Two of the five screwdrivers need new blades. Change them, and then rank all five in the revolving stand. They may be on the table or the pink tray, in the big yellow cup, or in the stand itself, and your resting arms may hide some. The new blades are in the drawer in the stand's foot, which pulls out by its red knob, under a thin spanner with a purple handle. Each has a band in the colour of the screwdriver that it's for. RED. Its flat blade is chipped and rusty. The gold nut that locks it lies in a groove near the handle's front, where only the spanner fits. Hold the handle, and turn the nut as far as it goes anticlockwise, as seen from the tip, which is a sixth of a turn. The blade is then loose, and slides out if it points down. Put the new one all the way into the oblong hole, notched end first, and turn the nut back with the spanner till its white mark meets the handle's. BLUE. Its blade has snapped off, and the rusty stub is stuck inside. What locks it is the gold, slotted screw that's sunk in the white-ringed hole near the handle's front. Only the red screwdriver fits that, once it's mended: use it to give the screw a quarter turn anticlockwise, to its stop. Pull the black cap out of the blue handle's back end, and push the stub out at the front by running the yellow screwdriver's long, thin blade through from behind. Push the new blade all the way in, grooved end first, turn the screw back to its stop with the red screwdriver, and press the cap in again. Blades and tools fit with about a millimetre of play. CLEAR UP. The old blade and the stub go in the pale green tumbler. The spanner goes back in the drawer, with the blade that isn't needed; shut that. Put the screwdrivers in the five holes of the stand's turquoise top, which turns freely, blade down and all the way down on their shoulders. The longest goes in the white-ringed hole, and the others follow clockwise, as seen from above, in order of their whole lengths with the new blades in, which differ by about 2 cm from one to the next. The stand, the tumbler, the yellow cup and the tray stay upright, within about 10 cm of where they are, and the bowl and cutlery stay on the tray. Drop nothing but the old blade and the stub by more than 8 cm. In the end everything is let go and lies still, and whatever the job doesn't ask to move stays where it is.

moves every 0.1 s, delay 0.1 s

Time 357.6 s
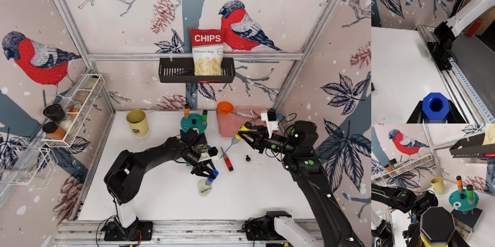C550 R550630348412509546547530583026 L533680328579539453463469412026

R492504474505485503490 L503504502
R492503478505488502490 L503504502
R492504480504490501490 L503505502
R492505482503492501490 L502504501
R493506484502492501490 L502503501
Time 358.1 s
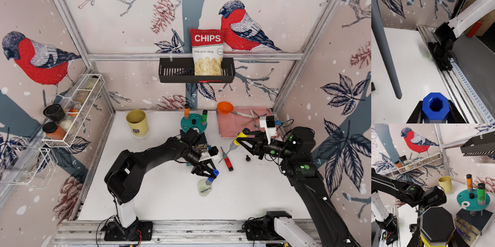C550 R549633345409506541541528587026 L534681329579539454464469412026

R492507484501492501490
R492505485501493501490
R493503485501493501490
R494500486502494501490
R496499488502494500490
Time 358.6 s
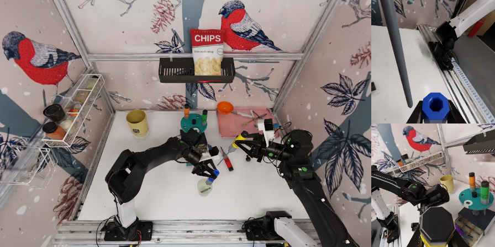C550 R548634344408505539539528588026 L534681329579540454465469412026

R496500488501494500490
R496501488501494500490
R496501489500495500490
R497501491500496500490
R498501495500497500490
